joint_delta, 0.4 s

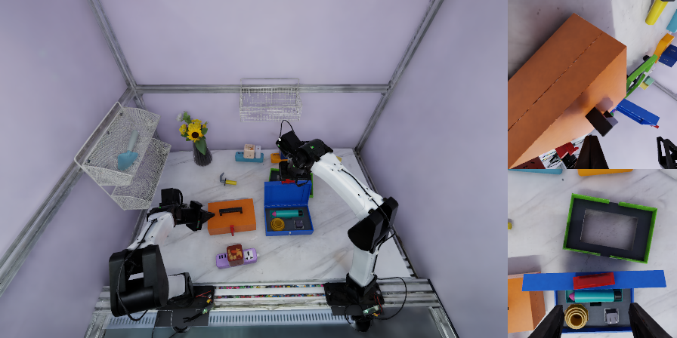R joints 35 109 116 -76 14 31, 374 -94 233, 42 0 -91, 1 -100 1, 60. L joints 11 76 41 -33 46 -60, 277 228 104, 38 -67 -64, 72 -23 66, 0. Camera -128 63 874, 64 -1 -77, -2 -100 0

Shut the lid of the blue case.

R494503445560495491501
